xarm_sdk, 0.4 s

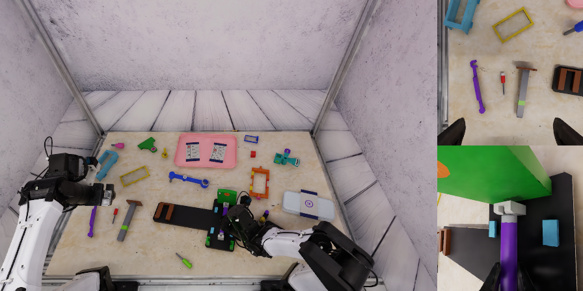R 238 -89 34, 58 45 -68, -14 -77 -62, 16. L 249 334 212, 45 0 -89, 0 -100 -1, 90. Camera -133 -67 892, 66 0 -75, 0 -100 0
right.set_servo_cartesian([238.2, -89.3, 33.8, -137.8, -22.6, -29.3])
right.set_gripper_position(148)
left.set_servo_cartesian([249.1, 333.6, 212.5, -179.6, -26.9, -0.4])
left.set_gripper_position(850)

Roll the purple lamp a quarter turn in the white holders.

right.set_servo_cartesian([232.3, -98.8, 26.5, -162.2, -27.3, -18.7])
right.set_gripper_position(0)
left.set_servo_cartesian([249.0, 333.4, 212.3, -179.6, -26.8, -0.3])
